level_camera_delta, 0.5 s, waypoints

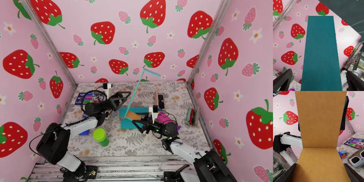R -15 606 317, -92 -24 32, 15 54 83, 80. L -65 509 397, 89 -44 12, -15 -55 -82, 96. Camera 900, -2 76 65, 100 2 0

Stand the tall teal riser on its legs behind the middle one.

R500500500500500500458 L516493499497503499501
